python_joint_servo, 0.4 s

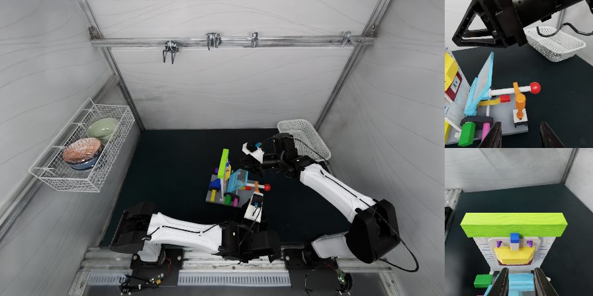R joints 25 80 62 -17 -48 -29, 294 -35 256, 20 90 -39, 98 -20 2, 23. L joints -93 93 66 -22 -66 -46, 139 -76 218, 90 -30 -31, -32 -95 0, 39. Camera -134 37 862, 65 1 -76, 0 -100 -1
right.servo_j([0.438, 1.405, 1.080, -0.305, -0.830, -0.505])
right.gripper.move(0.023)
left.servo_j([-1.618, 1.616, 1.148, -0.378, -1.144, -0.801])
left.gripper.move(0.039)

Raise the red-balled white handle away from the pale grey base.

right.servo_j([0.415, 1.373, 1.091, -0.369, -0.879, -0.532])
right.gripper.move(0.022)
